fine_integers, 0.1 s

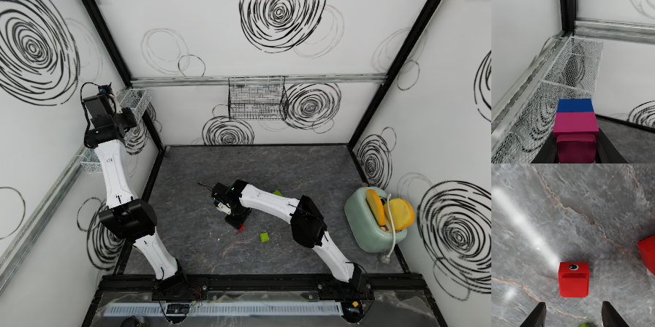R 236 88 58, 0 0 -100, 84 -54 0, 50. L 513 516 419, 90 25 -36, 28 -96 3, 31. Camera -125 55 885, 64 0 -77, -1 -100 -1
23623,8787,5786,27593,15008,-61,4956,51347,51628,41854,-24517,-3838,-16963,3055

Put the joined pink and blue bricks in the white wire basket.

23623,8788,5787,27601,14988,-88,5072,52566,53930,44167,-23717,-3148,-17934,0
